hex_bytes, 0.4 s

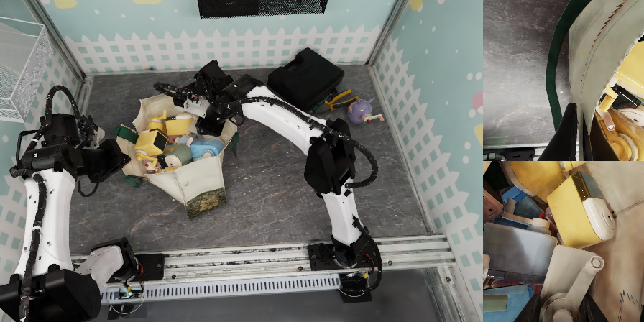R -109 710 512, -48 85 21, 26 -9 96, 35. L -303 686 385, 31 81 50, 79 -51 34, 3. Camera 873, 0 87 49, 100 0 0

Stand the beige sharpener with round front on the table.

95283755A77C844685FFF7EF80A80D7F37EE82AFFF
